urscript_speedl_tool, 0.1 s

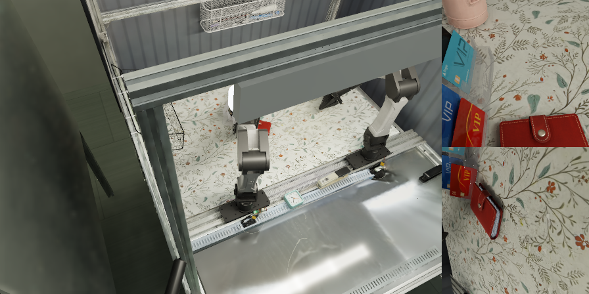R 460 1057 1011, -80 58 -13, 58 81 7, 0. L 131 1082 932, 29 53 80, 94 1 -35, 39. Camera 1173, 0 80 60, 100 0 0

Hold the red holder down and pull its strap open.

speedl(in_tool([0.000, 0.000, 0.000, 0.00, 0.00, 0.00]), a=5) # right
rq_move(255) # right
speedl(in_tool([0.008, 0.058, 0.019, 0.12, -0.09, -0.02]), a=5) # left
rq_move(116) # left
